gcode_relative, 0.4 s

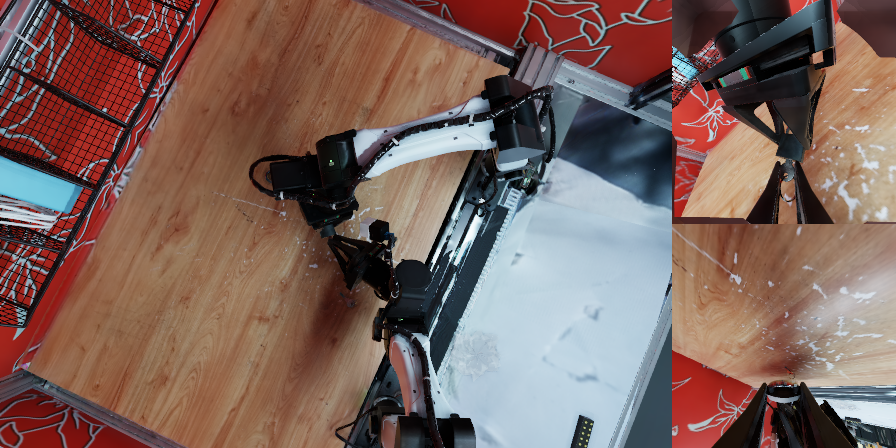R 294 -8 98, -12 42 -90, -70 -68 -22, 32. L 260 16 97, 94 -21 -28, -34 -71 -62, 15. Camera 251 39 872, 3 -7 -100, -90 -43 0

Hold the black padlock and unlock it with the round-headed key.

T1 G91 G1 X-0.2 Y-0.2 Z-0.1 A-0.1 B0.0 C-0.1 S0.0
T2 G91 G1 X-0.7 Y-0.9 Z-1.7 A11.7 B-10.9 C-0.9 S0.0
